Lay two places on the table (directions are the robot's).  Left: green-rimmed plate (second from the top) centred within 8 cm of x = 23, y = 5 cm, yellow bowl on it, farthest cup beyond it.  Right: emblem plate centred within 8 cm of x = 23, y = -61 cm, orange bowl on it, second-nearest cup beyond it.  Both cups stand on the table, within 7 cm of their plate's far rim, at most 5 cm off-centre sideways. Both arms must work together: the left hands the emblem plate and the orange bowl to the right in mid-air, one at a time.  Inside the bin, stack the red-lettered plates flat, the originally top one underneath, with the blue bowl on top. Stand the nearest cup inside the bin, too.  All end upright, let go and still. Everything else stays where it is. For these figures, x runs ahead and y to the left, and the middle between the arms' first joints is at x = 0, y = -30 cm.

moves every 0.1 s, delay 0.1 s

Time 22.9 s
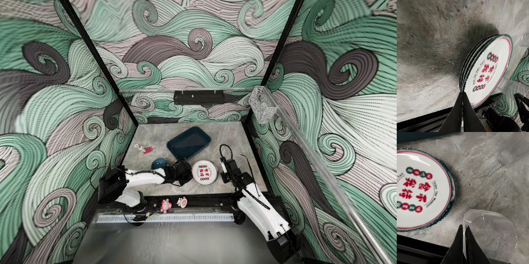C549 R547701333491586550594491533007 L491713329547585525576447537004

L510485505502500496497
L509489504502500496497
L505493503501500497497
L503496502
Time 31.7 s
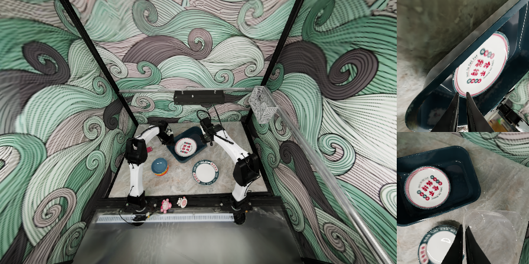C549 R514674390491587548594492534007 L451709395546589499588454506015

R480496536 L509465473501492499500
R481501534 L515465469502491498500
R482509532 L521471469503490498500
R483515531 L523478471504488497500
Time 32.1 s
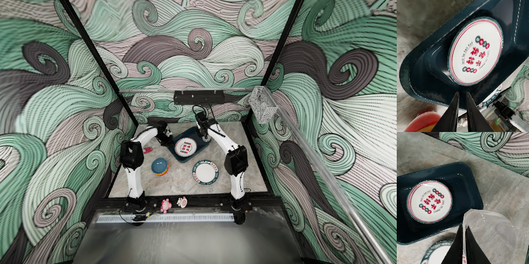C549 R507676403490587549594491534007 L454702385547588500588453510015

R485518526 L521486472504487497500
R487519523 L521489474504486497500
R492509514 L522489477505486497500
R495499509502502501494 L523488478505485497500
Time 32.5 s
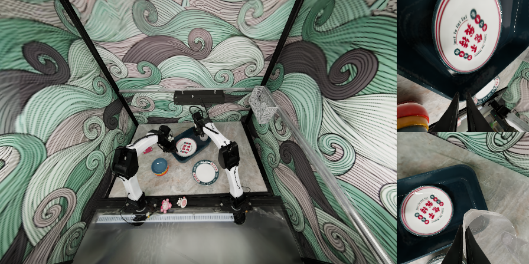C549 R503685410492589545593491535007 L462701371547588504587453517015

R497490506504502502494 L522489478505485496500
R498487506504502502494 L522490478505485496500
R498489505504501501494 L522491479505485496505
R498489505504501501494 L522492479505484496505
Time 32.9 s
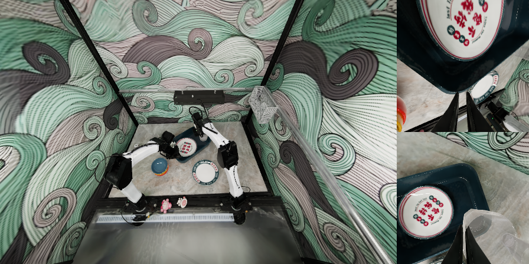C549 R503685410492588546594491534007 L469702360547588509585452523016

R498491504503501501494 L522493479505484495500
R499493503 L522494479505484495500
R499496502 L522495480505484495500
L523495481505483495500
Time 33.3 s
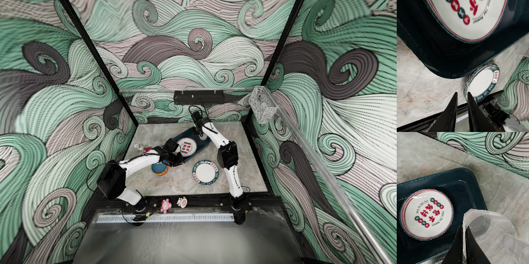C549 R502683411491587548594491533007 L476704348547587515582451529019

L523496481505483494500
L523496481505483494500
L522497481505482494500
L522496483505482493500
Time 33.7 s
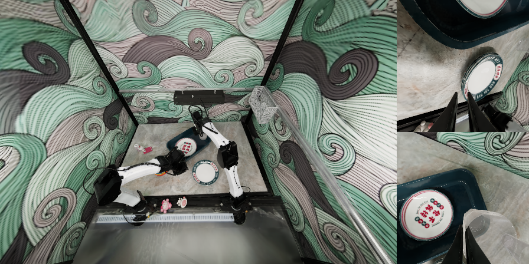C549 R502683411491587548594491533007 L483707336545587520580450535019

L516493493504484494500
L514492496504485493500
L514492497504486493500
L513494494504488494500
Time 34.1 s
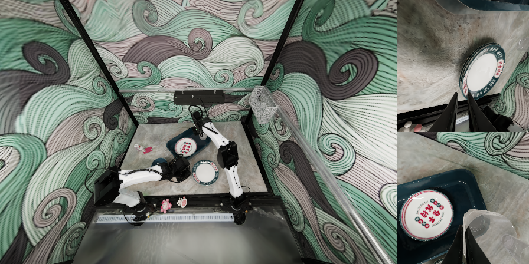C549 R502683411491587548594491533007 L487708331545586526575448541019

L512494495503490495500
L510494499503490495505
L508495501503490496505
L507497501503491496500
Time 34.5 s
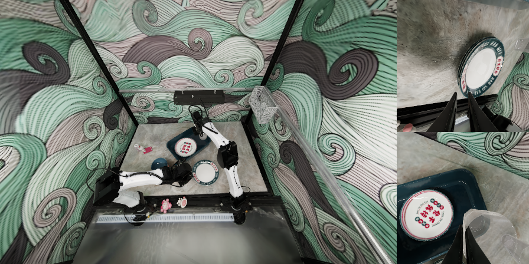C549 R502683411491587548594491533007 L491708327545584529572446543023

L506498500502492497500
L505499500502493497500
L506499500502493498500
L506500500502493498500
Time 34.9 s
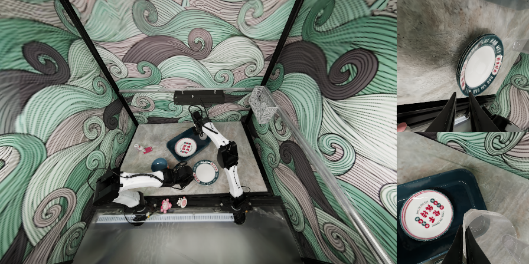C549 R502683411491587548594491533007 L492708324545583531571445545023

L504500503502494498500
L503497506502494497500
L503496507502495497500
L502497507501496498500
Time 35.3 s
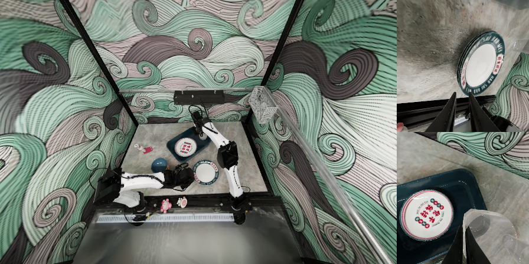C549 R502683411491587548594491533007 L493708323545583532570445546023

L502497506501496498500
L502497506501496498500
L502497504501497498500
L502498504
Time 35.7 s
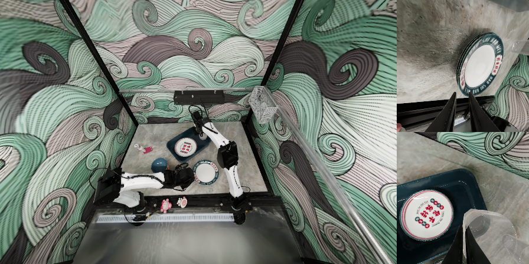C549 R502683411491587548594491533007 L493708324545583534568444547023

L501498502
L501499501
hold
hold
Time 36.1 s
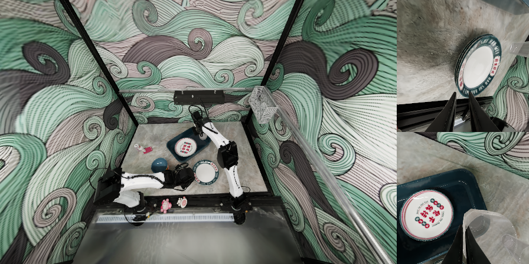C549 R502683411491587548594491533007 L493708325545582534567443547024

hold
R500511498 L502508500
R499522496 L504516500
R499531495 L505521501
R498527498 L505523501
R497519503505501503494 L506515503
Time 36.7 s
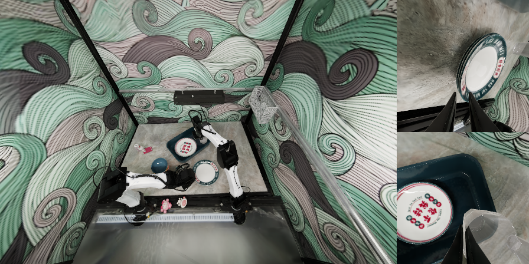C549 R502697408494590543593490534007 L494714325544583534568444548024

R497515506507501504494 L507510503
R497511507507501504494 L505505502
R497509507506501503494 L502503501
R497502507506501503494
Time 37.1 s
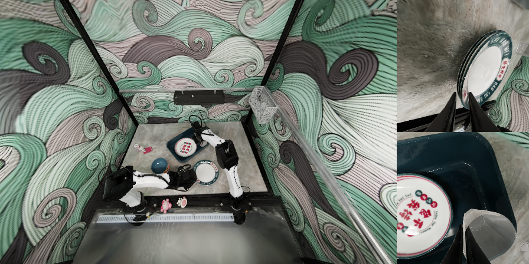C549 R502706408493589545594490534007 L496716326545582535567443548024

R498502506504501503494 L499502499
R500502502 L498502499
R501502500 L498502498
R502502499 L498502499
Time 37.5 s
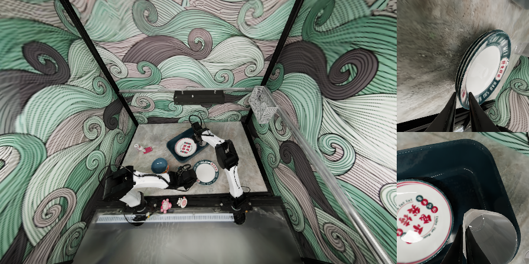C549 R501706410491587549594491534007 L496716326546582535567443547024

R502502498 L498502499
R502502498 L499501499500500501483
R502502498 L499500499500500501483
R502502498 L500500500500500500492
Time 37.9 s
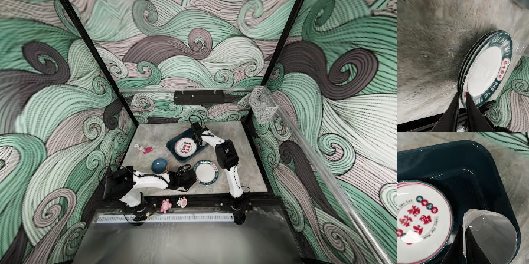C549 R501706410491587549594491533007 L496716326545582535567443548005

R502502498
R502502498
R502502498
R502502498499500500522 L500500500500500500495
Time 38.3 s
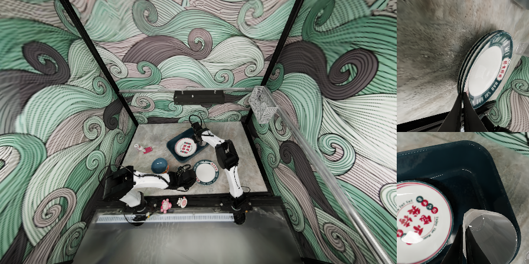C549 R501706410491587549594491533007 L496716326545582535567443548005

R502502498499500499522 L500500500500500500495
R501502498499500499517
hold
hold
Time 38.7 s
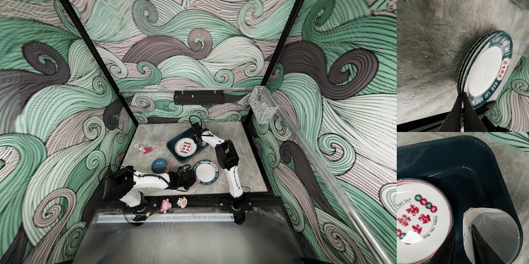C549 R502707410492587548594491533027 L496716326545582535567443548005

R500498501
R500498500
R500498500
R500486501
R500474501
R499463502
R500458501
R509464491501504504500
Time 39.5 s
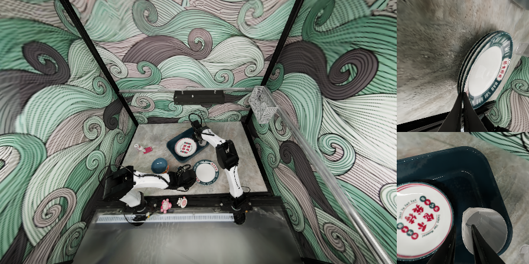C549 R501699411491587548594491533027 L496716326545582535567443548005

R517470481500509508500
R523475471500514513500
R527479470500517516500
R527484472501519518500
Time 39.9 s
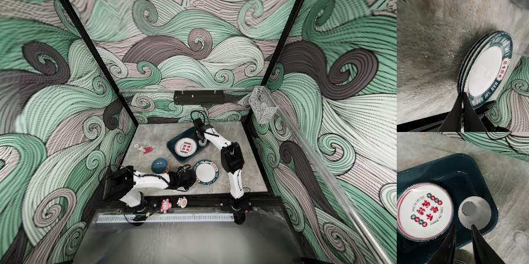C549 R508690402490587548597498523027 L496716326545582535567443548005

R525486476502520520500
R523487476503520521505
R522488477504520522505
R522487477504520522500
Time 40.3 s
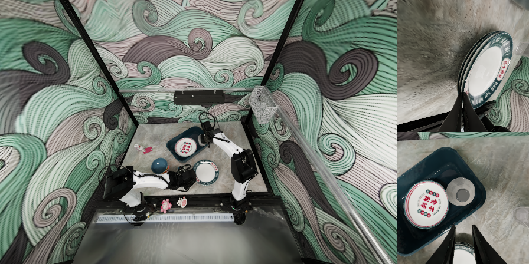C549 R519687391486585550599515502032 L496716326545582535567443548005

R521487478504520522500
R521488478504520521500
R522490477504520521500
R523491477503520521500
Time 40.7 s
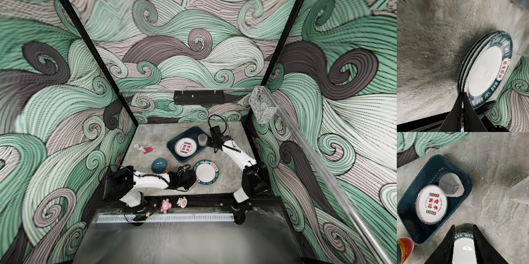C549 R528683380482581555593533482032 L496716326545582535567443548005

R523491477503520521500
R523492477503520521505
R523494476502519521505
R523495475502519521500
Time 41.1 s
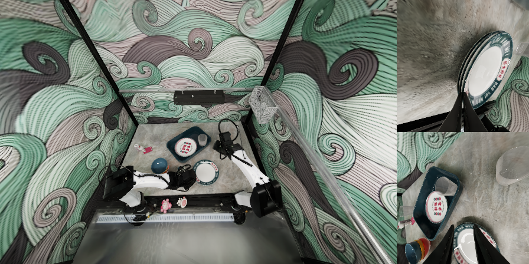C549 R538681370480576561579550464037 L496716326545582535567443548005

R523496475502519521500
R523498473501518520500
R524500472499518520500
R524502470498518520500
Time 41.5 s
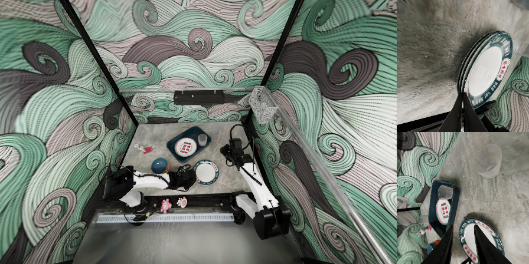C549 R548677361479569569558566451037 L496716326545582535567443548004

R522504470497517520500
R512506479497511515500
R509507482497508514505
R508507484497507512505
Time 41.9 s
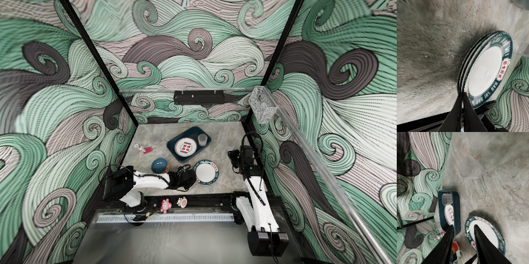C549 R555675352481565574537574444039 L496716326545582535567443548004

R510508483497507512500
R507507487498505510500
R504505489498503509500
R502506492498502508500
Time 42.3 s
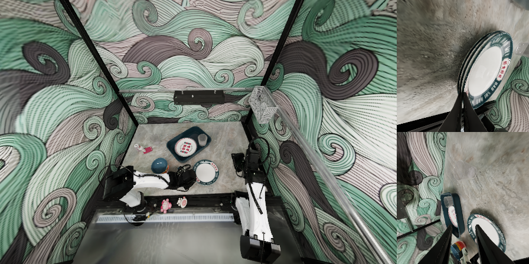C549 R560675347483563575524577441041 L496716326545582535567443548004

R501507493498501507500
R501505494499501506500
R501505495499501506500
R502505495499501505500
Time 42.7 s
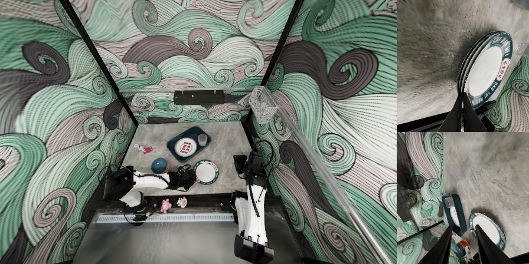C549 R562676344483563576517577439041 L496716326545582535567443548004

R501505495499501505500
R499505497500499504500
R498505500500498503500
R497505502499497502500
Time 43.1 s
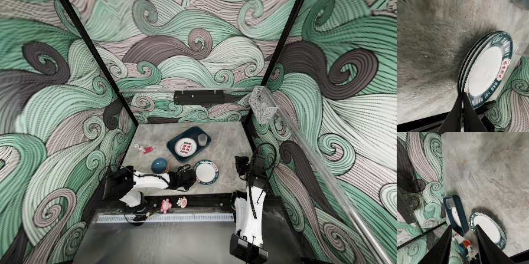C549 R563676343483563576512578438041 L496716326545582535567443548004

R497505503500497501500
R497504503500497501500
R498504503500497501500
R498503503
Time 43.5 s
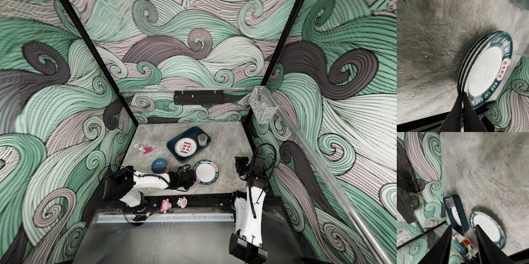C549 R563676342482563576512578438041 L496716326545582535567443548004

R500502503
R500501503
R501499503
R501498502
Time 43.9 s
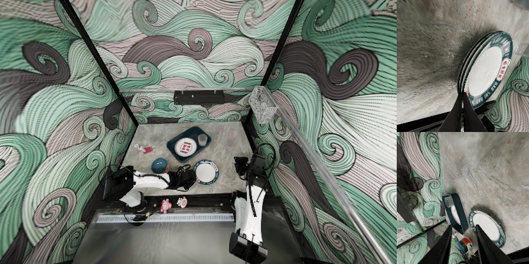C549 R562677343480563575512577438041 L496716326545582535567443548004

R501498501
hold
hold
hold
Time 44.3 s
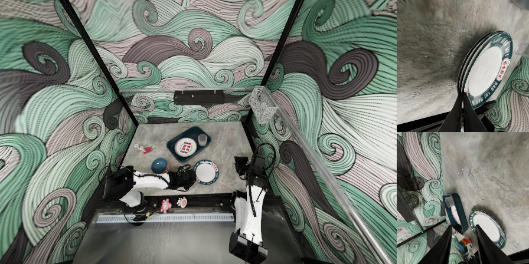C549 R563677343480563575513578439041 L496716326545582535567443548004

L500492500
L500484500
L500476499
L500469500
L502472501
L505476504502500497496
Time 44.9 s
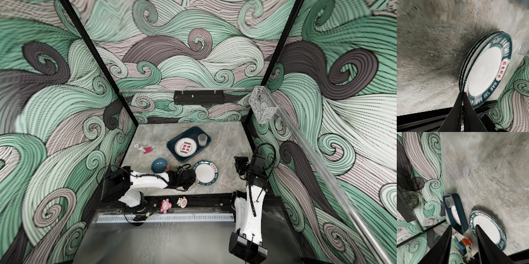C549 R563677343480563575513578439041 L494713324542585532570447548004

L507480505503499496496
L508481506504499495496
L509481506504499495496
L508481506504499495497
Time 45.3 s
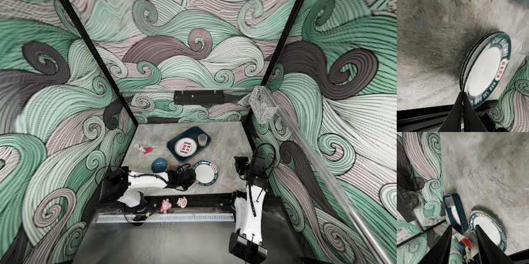C549 R563677343480563575513578439041 L494713324542585532570448549004

L508482507504499495497
L508484506504499495497
L505490505503499497497
L503496504
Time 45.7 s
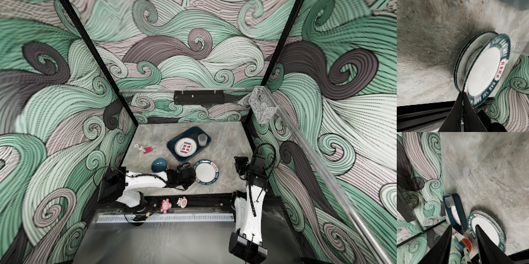C549 R563677343480563575513578439041 L495709325545583533568444548004

L502499503
L502499502
L502499502
L502499501
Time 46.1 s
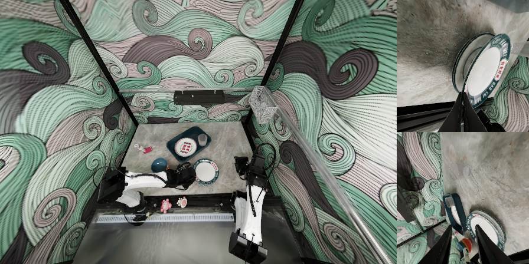C549 R563677343480563575513578439041 L495709326544583535568444547004

L502499501
hold
hold
hold
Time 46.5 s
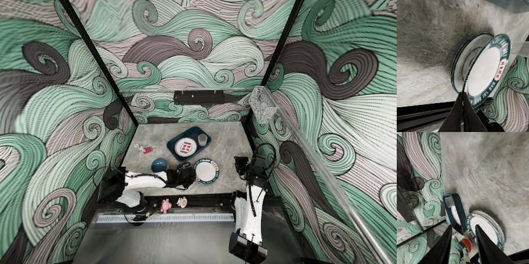C549 R563677343480563575513578439041 L496708326545582535567443547004

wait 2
L492491501500499500497
L485481502500498499497
L477470503500497499497
L470465505500496499497
L465469506500496501497
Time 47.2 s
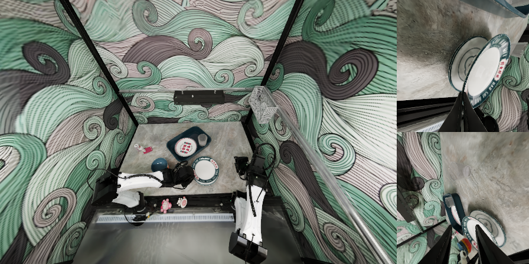C549 R563677343480563575513578439041 L492699327548579538563439547004

L461475506499496503497
L458481506498496504497
L456484506498496504497
L456487506498496504497
